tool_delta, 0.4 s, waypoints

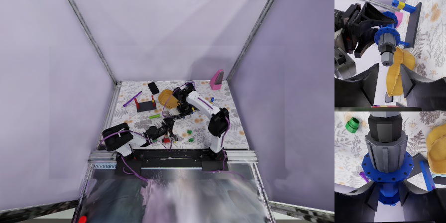R 136 799 461, 4 100 -3, -51 4 86, 34. L 27 802 397, 86 1 52, 15 95 -28, 43. Camera 958, -2 86 51, 100 2 0

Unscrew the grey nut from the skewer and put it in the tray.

R500500500500500500466 L504497507501501499499
